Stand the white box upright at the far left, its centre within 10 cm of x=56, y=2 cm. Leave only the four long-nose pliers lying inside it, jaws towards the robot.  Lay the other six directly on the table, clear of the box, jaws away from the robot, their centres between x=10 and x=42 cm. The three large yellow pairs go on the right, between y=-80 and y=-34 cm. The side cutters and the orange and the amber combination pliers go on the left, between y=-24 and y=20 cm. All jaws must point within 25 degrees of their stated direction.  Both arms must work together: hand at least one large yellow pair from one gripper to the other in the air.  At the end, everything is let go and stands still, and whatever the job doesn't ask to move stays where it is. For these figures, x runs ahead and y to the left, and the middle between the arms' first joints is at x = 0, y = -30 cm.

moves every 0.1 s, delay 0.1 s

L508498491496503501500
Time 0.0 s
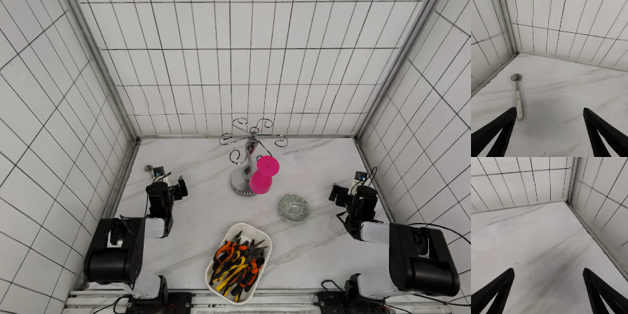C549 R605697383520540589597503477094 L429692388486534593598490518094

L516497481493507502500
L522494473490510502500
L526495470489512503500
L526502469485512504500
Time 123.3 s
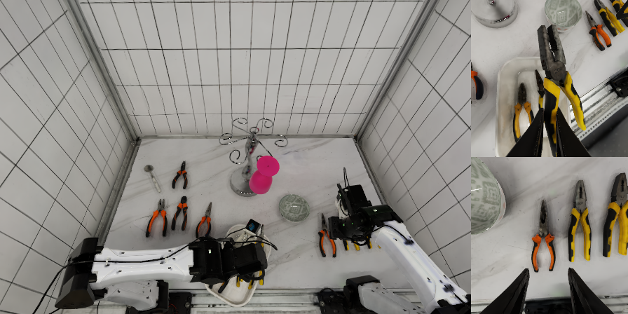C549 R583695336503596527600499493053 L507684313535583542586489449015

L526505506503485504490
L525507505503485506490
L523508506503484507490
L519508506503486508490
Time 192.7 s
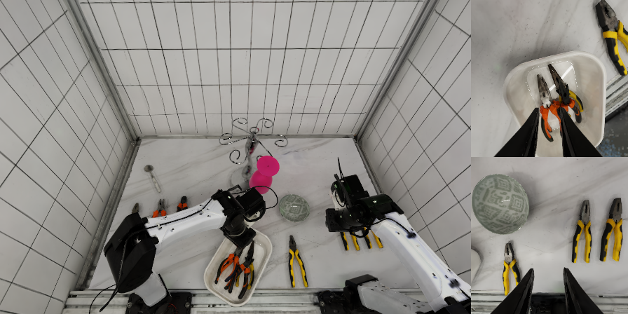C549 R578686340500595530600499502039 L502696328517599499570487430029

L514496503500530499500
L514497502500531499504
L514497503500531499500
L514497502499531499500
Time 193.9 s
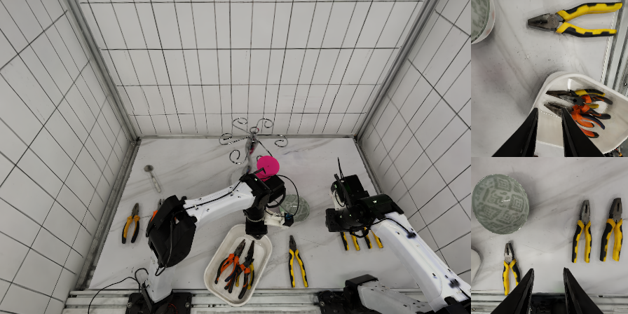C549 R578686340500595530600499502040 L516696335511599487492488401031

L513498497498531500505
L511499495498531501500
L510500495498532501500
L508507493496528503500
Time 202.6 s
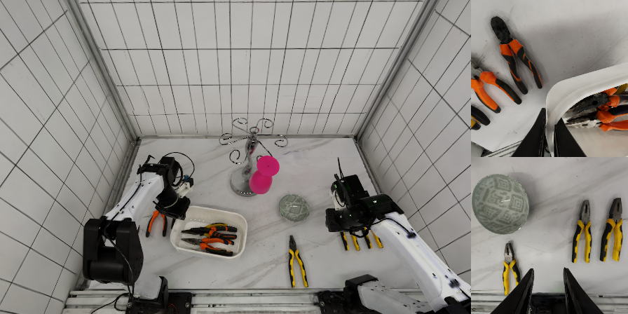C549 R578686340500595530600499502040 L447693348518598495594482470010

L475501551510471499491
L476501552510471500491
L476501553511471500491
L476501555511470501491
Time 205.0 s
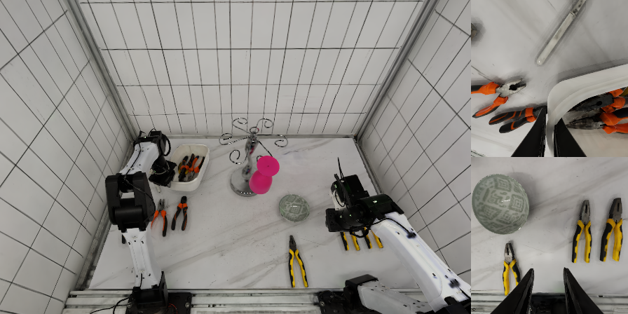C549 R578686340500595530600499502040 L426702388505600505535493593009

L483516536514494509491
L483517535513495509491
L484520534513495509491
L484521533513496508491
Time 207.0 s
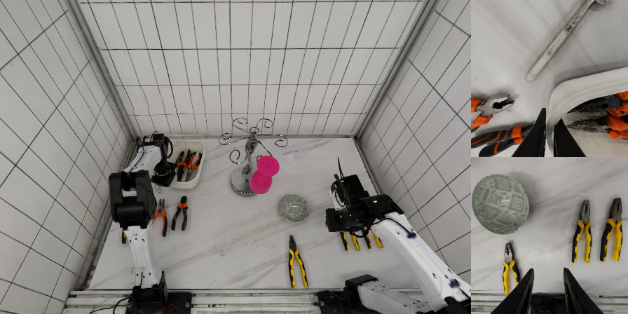C549 R578686340500595530600499502040 L424708393498599511531490594009

L496499516507500501492
L497499515507500501492
L497499515506500500492
L498499514506500500492
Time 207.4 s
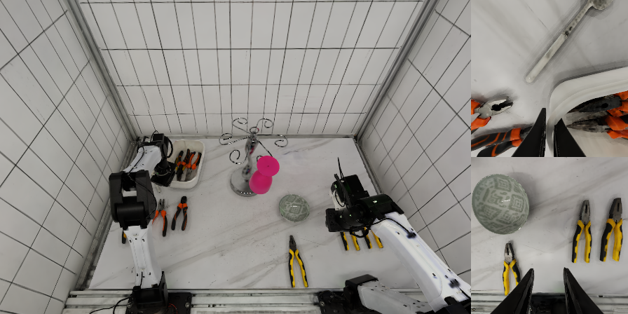C549 R578686340500595530600499502040 L423708394496599512531490595009

L499499513506500499492
L499499513506500499492
L499499512505501499492
L500499511505501499492
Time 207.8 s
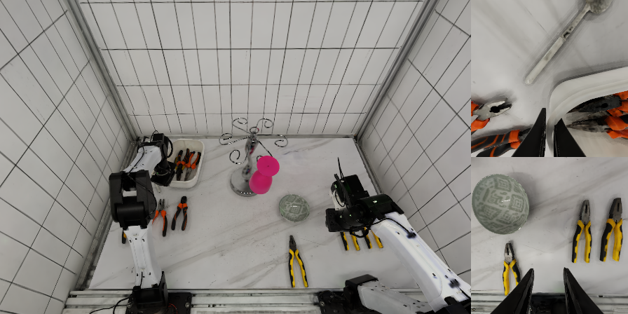C549 R578686340500595530600499502040 L423708394495599513531489595009

L501499510504501499492
L501499510504501499492
L501499509504501499492
L501499508503501499492
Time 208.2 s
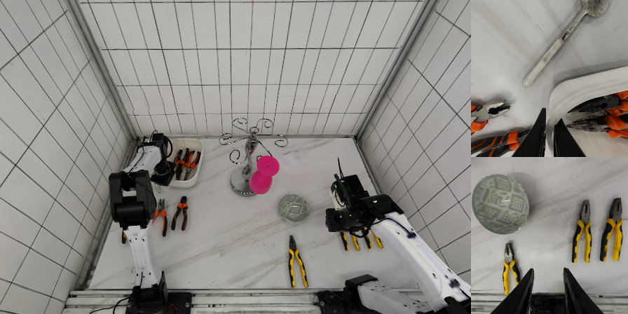C549 R578686340500595530600499502040 L422708395495599514530488595009

L501499507503501499492
L501499507503501499492
L501499506
L502499506
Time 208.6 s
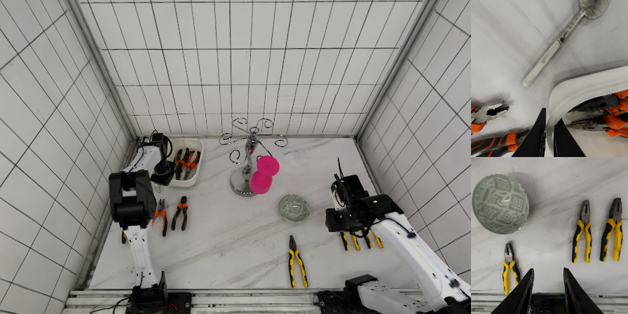C549 R578686340500595530600499502040 L422708395495599515530487594009

L501499505
L502499505
L502499504
L502499503
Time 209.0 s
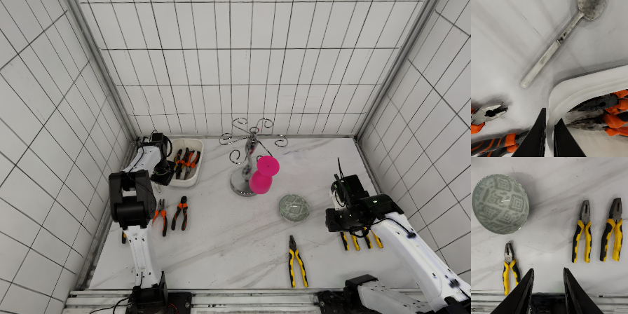C549 R578686340500595530600499502040 L422708396495599516530486594009

L502499503
L503499501
L503499500
L503499500
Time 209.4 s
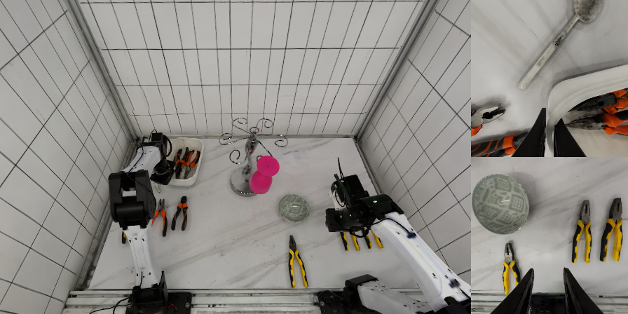C549 R578686340500595530600499502040 L422708397495598518530485594009

L503499499
L503499499
L503499499499501499519
L503499499499501499519
L503499497498501500516
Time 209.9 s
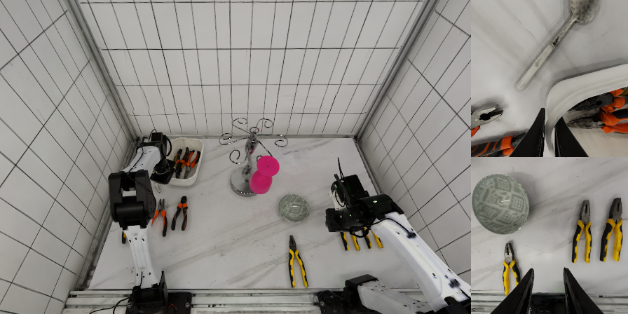C549 R578686340500595530600499502040 L422708399496598520530482594019

L503498487495501500500
L503497486494501500500
L503497486494501500500
L504480483494501500500
L503464480495500501500
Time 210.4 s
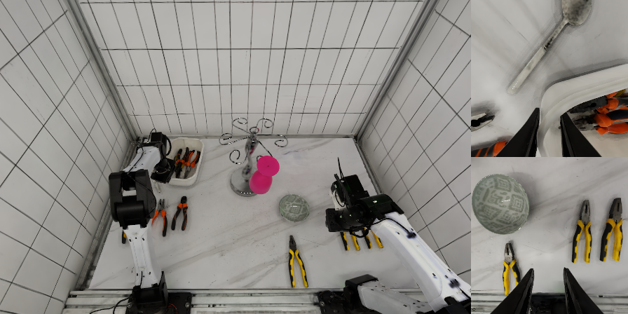C549 R578686340500595530600499502040 L422709400497598522530480593027

L502451474496500501500
L502442468497500501500
L502440461497500501506
L502445455497500500506
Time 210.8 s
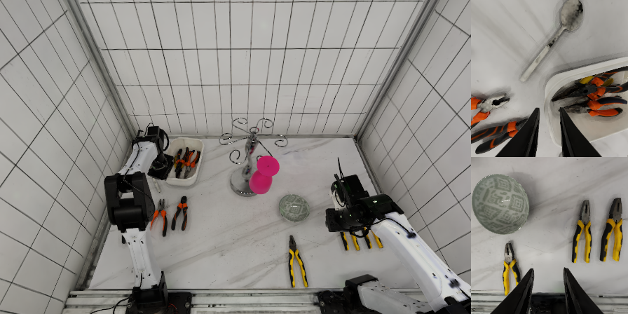C549 R578686340500595530600499502040 L422697397497598521530480593029

L502465461495500500500
L501483470494500500500
L502498478493501500500
L501503482493501500500
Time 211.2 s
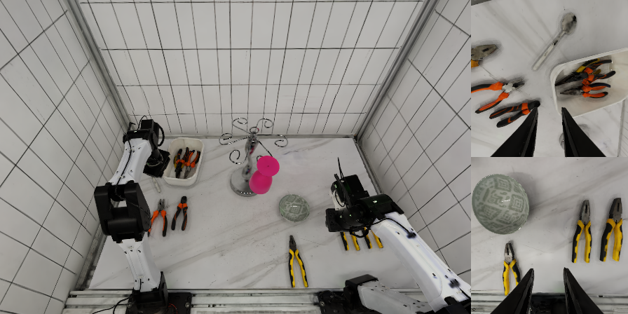C549 R578686340500595530600499502040 L422685390496597523530479593032

L501502484494501500500
L501502485495501500500
L501502487496500500500
L501500491
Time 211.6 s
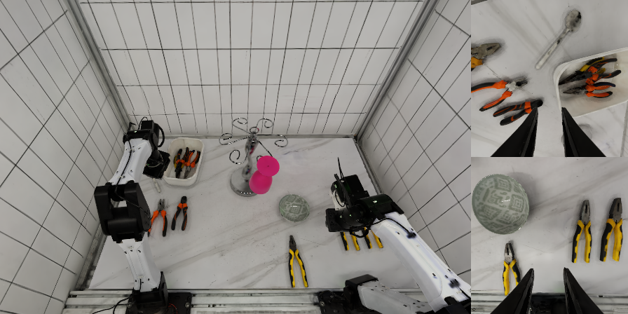C549 R578686340500595530600499502040 L423686388497598520530482594032

L500497495
L499495498
L499496500
hold
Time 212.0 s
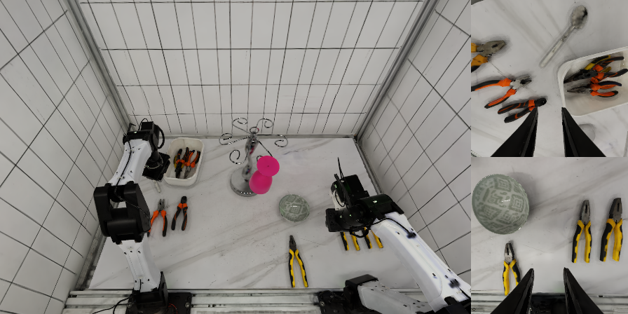C549 R578686340500595530600499502040 L423685387497598518530483594032

hold
hold
hold
hold
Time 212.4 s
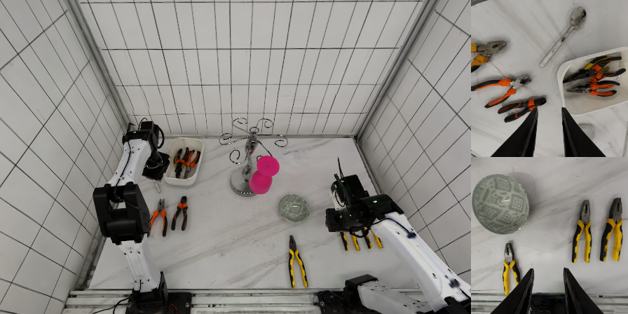C549 R578686340500595530600499502040 L423685386497598519530483594032

hold
hold
hold
hold
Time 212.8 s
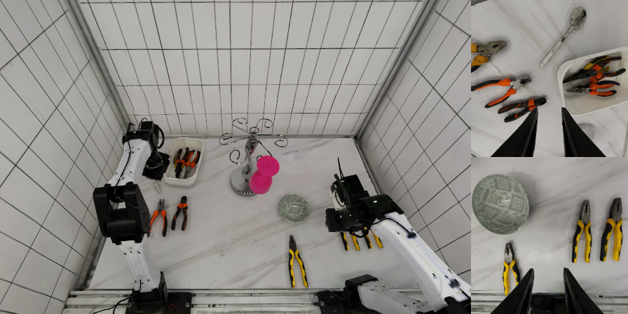C549 R578686340500595530600499502040 L423685386497598519530483594032

hold
hold
hold
hold
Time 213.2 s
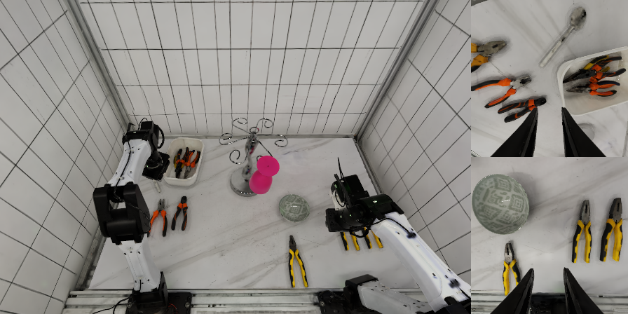C549 R578686340500595530600499502040 L423685386497598519530483594032

done
